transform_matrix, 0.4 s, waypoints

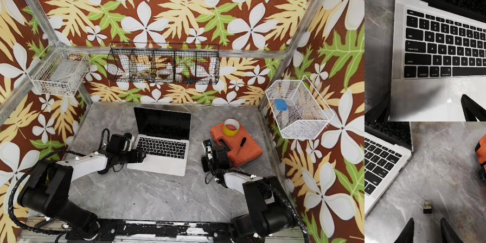R 337 -187 42, 66 28 -69, 39 -92 0, 36. L 339 175 33, 46 -32 -83, -8 -94 32, 94. Camera -88 -75 888, 61 1 -79, 3 -100 0
right matrix: 0.640 0.386 0.664 0.337 0.265 -0.922 0.281 -0.187 0.721 -0.003 -0.693 0.042; gripper: 0.036
left matrix: 0.885 -0.081 0.458 0.339 0.081 -0.943 -0.324 0.175 0.458 0.324 -0.828 0.033; gripper: 0.094

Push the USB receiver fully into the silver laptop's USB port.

right matrix: 0.641 0.385 0.664 0.341 0.265 -0.923 0.280 -0.185 0.721 -0.003 -0.693 0.033; gripper: 0.030
left matrix: 0.886 -0.081 0.456 0.339 0.081 -0.943 -0.324 0.175 0.456 0.324 -0.829 0.033
